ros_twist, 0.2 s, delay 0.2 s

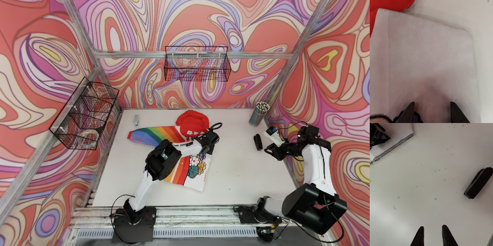R 261 -362 198, 46 33 -82, 57 -82 -2, 19. L 384 -78 23, 52 -21 -83, -38 -93 0, 35. Camera -126 66 878, 64 -1 -77, -1 -100 0

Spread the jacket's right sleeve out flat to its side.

right_twist: {linear: {x: 0.000, y: 0.000, z: 0.000}, angular: {x: 0.00, y: 0.00, z: 0.00}}
right_gripper: {position: 0.020}
left_twist: {linear: {x: -0.001, y: 0.002, z: -0.005}, angular: {x: 0.00, y: 0.01, z: 0.00}}
left_gripper: {position: 0.027}
